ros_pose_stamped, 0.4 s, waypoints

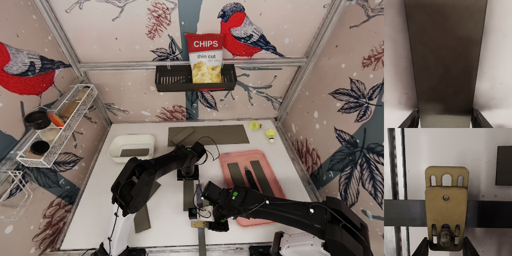R 109 -53 59, -8 32 -94, 100 0 -8, 33. L 324 34 17, 9 -1 -100, 1 -100 1, 50. Camera -62 18 811, 68 -1 -73, -2 -100 -1
right_pose: {position: {x: 0.1095, y: -0.0525, z: 0.0588}, orientation: {x: -0.701, y: -0.693, z: -0.087, w: 0.145}}
right_gripper: {position: 0.0326}
left_pose: {position: {x: 0.3241, y: 0.0337, z: 0.0166}, orientation: {x: 0.999, y: 0.004, z: 0.043, w: 0.003}}
left_gripper: {position: 0.0501}

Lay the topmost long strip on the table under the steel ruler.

right_gripper: {position: 0.0183}
left_pose: {position: {x: 0.3255, y: 0.0343, z: 0.0166}, orientation: {x: 0.999, y: 0.002, z: 0.047, w: 0.001}}
left_gripper: {position: 0.0428}
